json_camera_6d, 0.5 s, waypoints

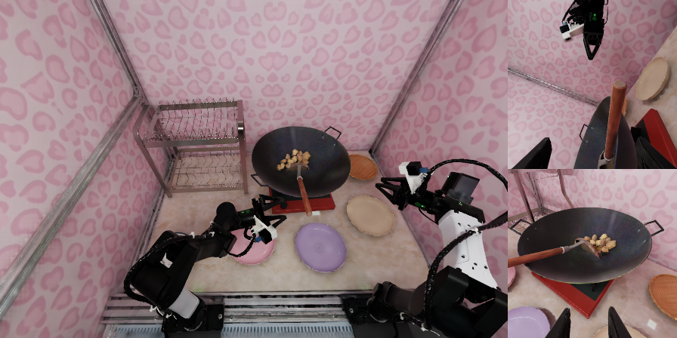R 431 49 710, -61 -35 71, 77 -49 42, 30. L 92 136 711, 97 -25 3, 21 86 47, 75. Camera 871, -3 -66 -75
{"right": {"position": [0.431, 0.049, 0.710], "rotation": [-0.198, -0.798, -0.570, 0.767, -0.488, 0.417], "gripper": 0.030}, "left": {"position": [0.092, 0.136, 0.711], "rotation": [0.140, 0.451, -0.882, 0.206, 0.858, 0.471], "gripper": 0.075}}

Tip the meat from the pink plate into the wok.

{"done": true}
